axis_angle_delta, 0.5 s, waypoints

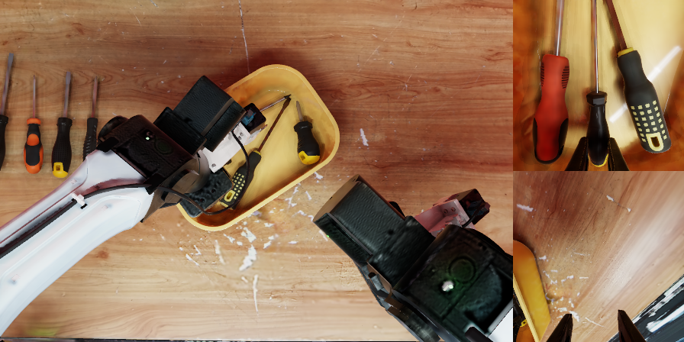R 176 -138 120, 17 0 -99, -84 -52 -15, 40. L 277 81 37, 10 -11 -99, -78 -63 -1, 18. Camera 159 4 757, 17 0 -99, 1 -100 0

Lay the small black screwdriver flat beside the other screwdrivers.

right position: 0.0 0.0 0.0; rotation: -0.62 0.77 0.15 0.1
left position: 3.1 -3.0 1.7; rotation: -0.86 -0.48 -0.19 3.0; gripper: 2.3
